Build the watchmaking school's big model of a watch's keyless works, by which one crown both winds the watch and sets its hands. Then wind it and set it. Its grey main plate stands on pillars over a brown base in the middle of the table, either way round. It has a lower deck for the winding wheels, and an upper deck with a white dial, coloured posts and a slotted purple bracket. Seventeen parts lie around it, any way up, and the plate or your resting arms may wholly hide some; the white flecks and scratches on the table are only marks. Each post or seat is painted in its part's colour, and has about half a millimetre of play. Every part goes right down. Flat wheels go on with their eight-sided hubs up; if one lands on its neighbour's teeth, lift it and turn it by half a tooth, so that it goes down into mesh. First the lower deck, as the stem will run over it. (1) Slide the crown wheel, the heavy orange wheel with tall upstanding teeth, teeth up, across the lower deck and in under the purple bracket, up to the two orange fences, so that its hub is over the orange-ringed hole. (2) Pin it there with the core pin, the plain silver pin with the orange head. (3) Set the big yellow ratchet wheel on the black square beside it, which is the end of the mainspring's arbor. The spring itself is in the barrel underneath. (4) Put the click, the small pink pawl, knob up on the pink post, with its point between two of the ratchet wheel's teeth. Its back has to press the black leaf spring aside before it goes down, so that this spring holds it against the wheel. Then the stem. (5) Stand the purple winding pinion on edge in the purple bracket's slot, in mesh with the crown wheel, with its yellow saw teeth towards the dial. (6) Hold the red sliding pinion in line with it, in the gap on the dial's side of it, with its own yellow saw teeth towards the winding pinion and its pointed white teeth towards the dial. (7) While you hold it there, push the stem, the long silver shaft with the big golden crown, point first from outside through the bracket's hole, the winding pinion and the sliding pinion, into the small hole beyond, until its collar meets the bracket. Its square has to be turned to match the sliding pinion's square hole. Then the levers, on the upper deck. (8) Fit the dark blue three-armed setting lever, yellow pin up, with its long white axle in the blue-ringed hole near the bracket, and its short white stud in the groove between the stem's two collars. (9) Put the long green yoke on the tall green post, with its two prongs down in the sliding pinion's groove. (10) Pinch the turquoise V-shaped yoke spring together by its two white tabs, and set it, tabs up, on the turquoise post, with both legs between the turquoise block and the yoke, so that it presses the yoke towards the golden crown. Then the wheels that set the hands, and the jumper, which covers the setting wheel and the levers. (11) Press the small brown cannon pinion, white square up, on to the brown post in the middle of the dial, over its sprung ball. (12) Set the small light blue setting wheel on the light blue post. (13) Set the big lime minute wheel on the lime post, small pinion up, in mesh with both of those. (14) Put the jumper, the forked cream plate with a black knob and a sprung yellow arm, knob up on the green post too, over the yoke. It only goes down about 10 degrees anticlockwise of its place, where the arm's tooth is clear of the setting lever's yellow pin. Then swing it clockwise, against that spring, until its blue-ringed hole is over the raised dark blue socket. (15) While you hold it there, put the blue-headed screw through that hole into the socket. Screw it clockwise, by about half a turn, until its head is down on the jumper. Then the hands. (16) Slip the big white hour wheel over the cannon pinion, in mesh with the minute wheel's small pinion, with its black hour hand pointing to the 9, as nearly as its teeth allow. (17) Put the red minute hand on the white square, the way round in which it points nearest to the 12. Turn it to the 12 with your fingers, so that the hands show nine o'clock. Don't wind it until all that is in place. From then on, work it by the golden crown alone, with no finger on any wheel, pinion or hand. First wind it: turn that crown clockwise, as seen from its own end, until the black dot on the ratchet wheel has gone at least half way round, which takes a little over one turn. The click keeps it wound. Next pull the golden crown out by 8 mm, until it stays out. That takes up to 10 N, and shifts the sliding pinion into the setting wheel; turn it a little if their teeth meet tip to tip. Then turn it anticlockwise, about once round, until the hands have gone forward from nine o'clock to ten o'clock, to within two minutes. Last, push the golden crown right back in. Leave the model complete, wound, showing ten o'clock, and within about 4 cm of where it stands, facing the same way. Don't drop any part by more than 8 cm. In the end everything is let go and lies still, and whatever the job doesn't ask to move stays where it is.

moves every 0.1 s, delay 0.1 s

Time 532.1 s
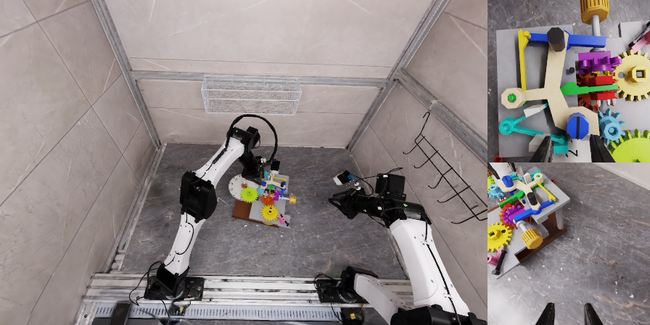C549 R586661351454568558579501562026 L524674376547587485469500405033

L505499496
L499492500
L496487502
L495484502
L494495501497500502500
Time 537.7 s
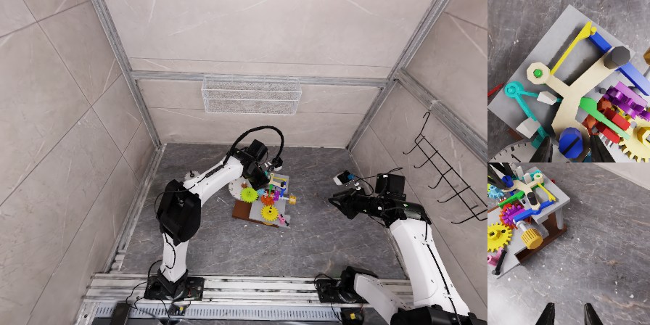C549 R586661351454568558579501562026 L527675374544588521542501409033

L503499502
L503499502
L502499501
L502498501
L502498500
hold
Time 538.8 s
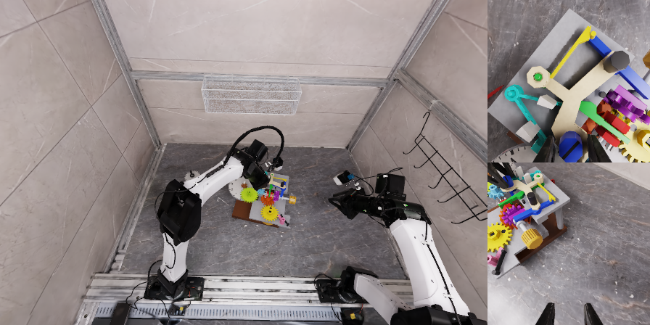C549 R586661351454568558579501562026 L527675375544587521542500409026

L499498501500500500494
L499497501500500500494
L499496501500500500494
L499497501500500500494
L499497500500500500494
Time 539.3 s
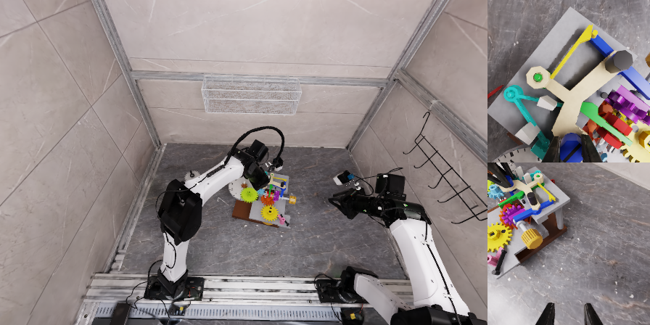C549 R586661351454568558579501562026 L527676375544587521542501409018

L500497500500500500495
L500497500500500500495
L498498500500507499507
L497498500500515499500
L499498498500522499500
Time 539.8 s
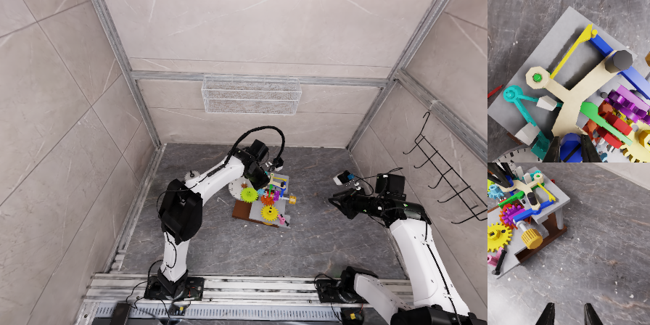C549 R586661351454568558579501562026 L527676375545588517536500407018

L499498498500525499500
L499499498501527499500
L499498497501528499500
L499498497501528499500
L499499497501529498500
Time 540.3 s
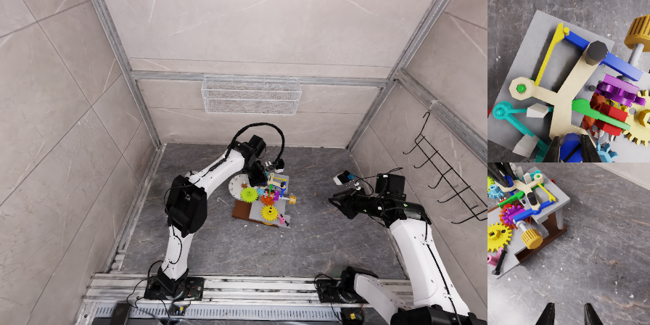C549 R586661351454568558579501562026 L527676375546589503509498400018

L499499498502530497500
L498498498502531497500
L498498498502531496500
L498498498502531496507
L498498498502524496500
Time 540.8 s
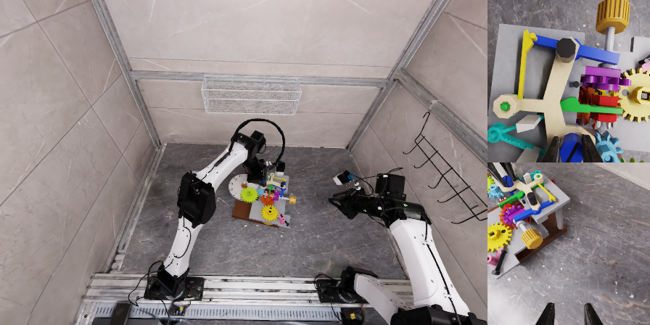C549 R586661351454568558579501562026 L527676375545589489481497402019

L498498499502516496500
L498499499501510496500
L498499500501506496500
L498499500500504496500
L498499500499503497500
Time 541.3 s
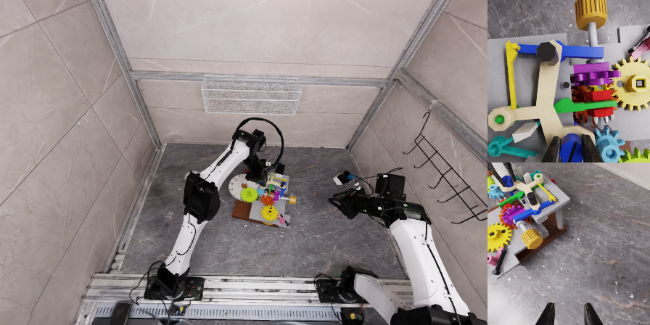C549 R586661351454568558579501562026 L527676375544588485468500405019

L498499500499502497500
L498499499
L498499499
hold
hold
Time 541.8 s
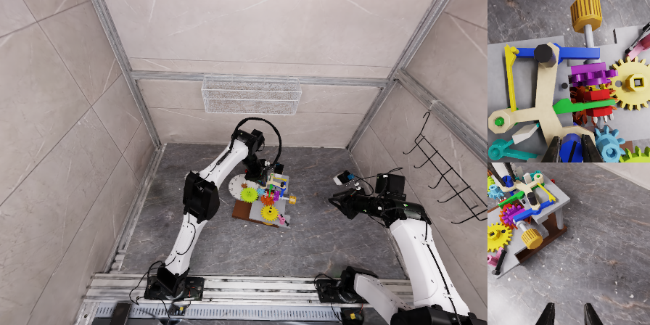C549 R586661351454568558579501562026 L527676375547587483466500406019

hold
hold
hold
hold
L498499500500499502514
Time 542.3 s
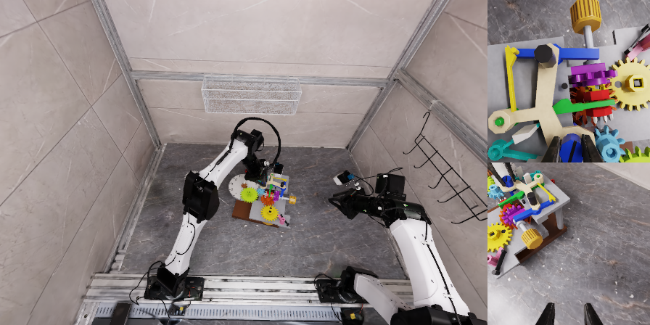C549 R586661351454568558579501562026 L527676375548586483466500406021

L498499500500499502511
L499499500500499502506
hold
hold
hold
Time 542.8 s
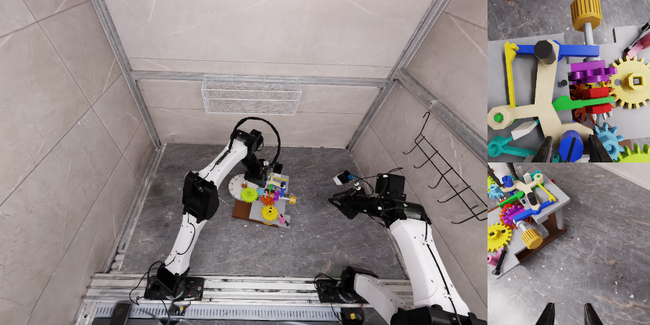C549 R586661351454568558579501562026 L526675375547587483467500406030

L501496499
L502494499
L498488500
L495486501
L484495503497495501500
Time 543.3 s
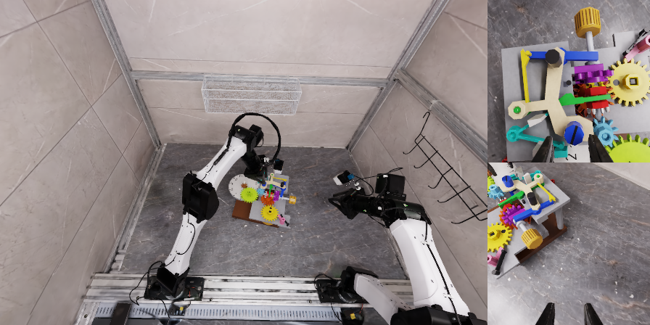C549 R586661351454568558579501562026 L526666376549586488467506406030

L471507506494489502500
L460512510494483502516
L459498519500480499516
L469489520505483497509
L471490521506483497500
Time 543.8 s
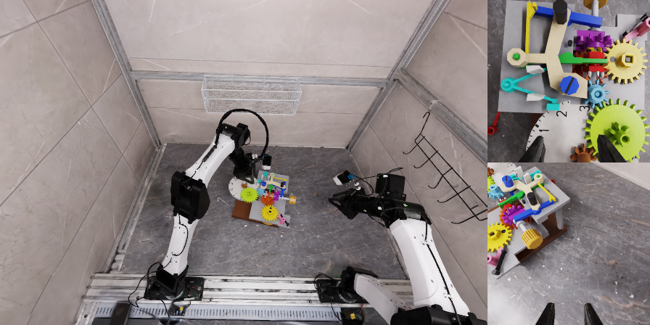C549 R586661351454568558579501562026 L510666379549587493488499401046

L469498521504482498500
L472504519502484499500
L468506521503482499500
L467507522504481498500
L471507518504484498500
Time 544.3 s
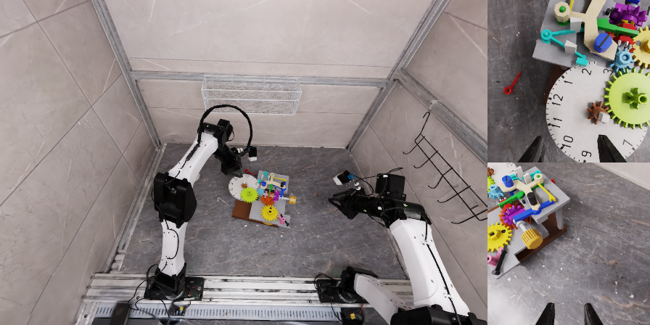C549 R586661351454568558579501562026 L497668384549587504511498401046

L469507522505483498500
L467510524505482498500
L471511520504484499500
L468511522504482499500
L467510523505481499500
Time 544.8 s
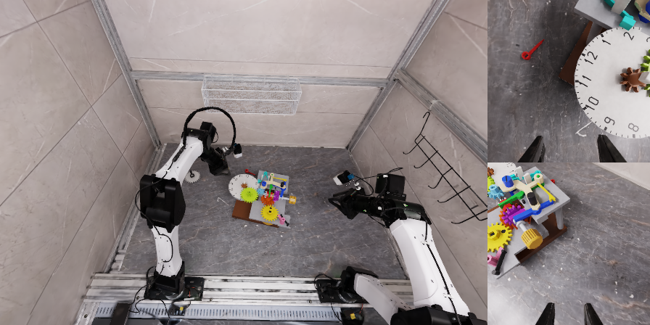C549 R586661351454568558579501562026 L485671389547587515531499405046

L470509520505483499500
L467510522505482499500
L465510523505481499500
L469510521505483499500
L466511521505482499500
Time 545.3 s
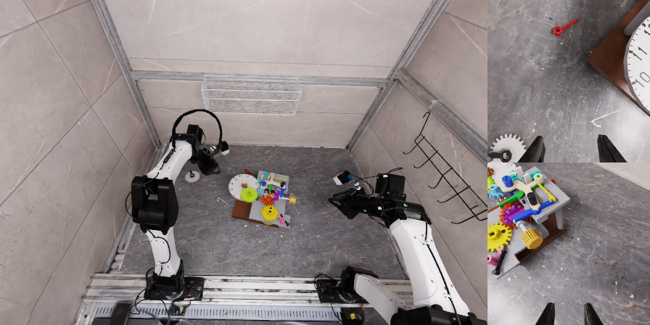C549 R586661351454568558579501562026 L471676395542587527555499416046

L465512522506482500500
L469511520506484500500
L467513522506482500500
L466516522506481500500
L469515521506483500500
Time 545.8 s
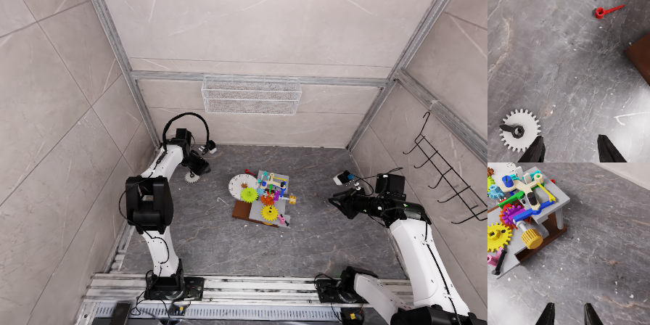C549 R586661351454568558579501562026 L460681399536586536570500429046

L467518521506482500500
L467521522506481500500
L471522520505482500500
L471525520504482500500
L472525520504484500500
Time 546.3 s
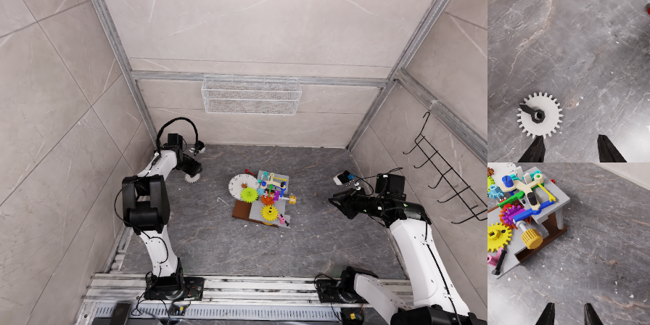C549 R586661351454568558579501562026 L449686404527585545584501446046

L474529519503485500500
L476530516502487500500
L482529513502489501500
L486526511502492501500
L488523510502494501500
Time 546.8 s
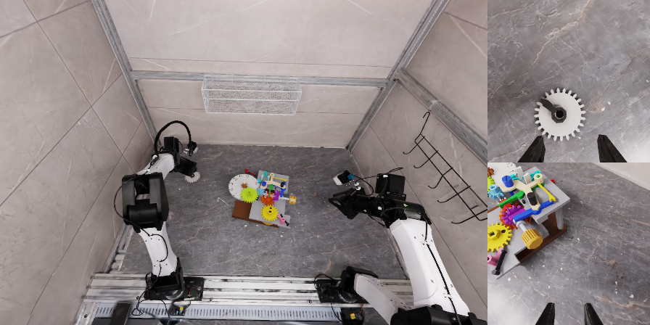C549 R586661351454568558579501562026 L442692407520584550591502460046

L489523510502495501500
L489523509502495501500
L490523507501495501500
L491523507501496500500
L491522507501496500500
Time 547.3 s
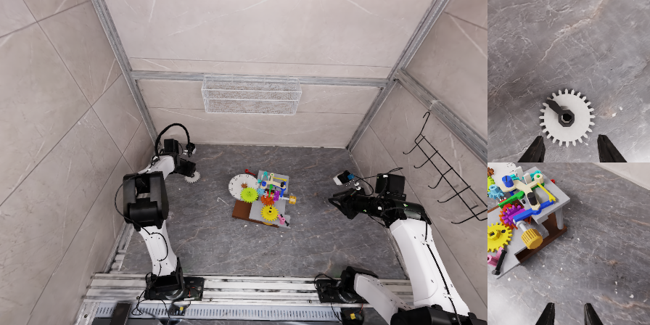C549 R586661351454568558579501562026 L440695409518584551593502464046

L492520506501497501500
L494518505
L495516504
L496516504
L496516503
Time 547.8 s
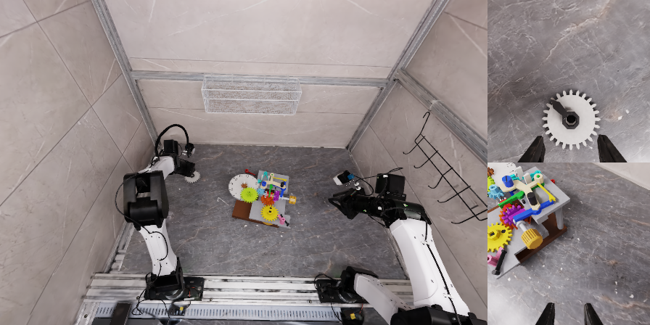C549 R586661351454568558579501562026 L439697410517584552594503466046

L497514503
L497507503
L498500503
L499498503
hold
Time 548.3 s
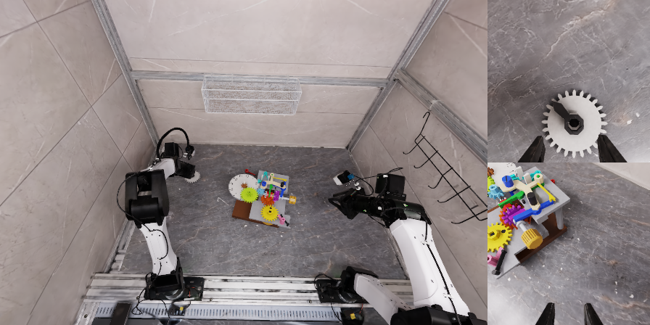C549 R586661351454568558579501562026 L438700411516583553594503467046

hold
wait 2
L502509499498501499500
L504516499496501499500
L505520499496502499500
L504519499496502499500
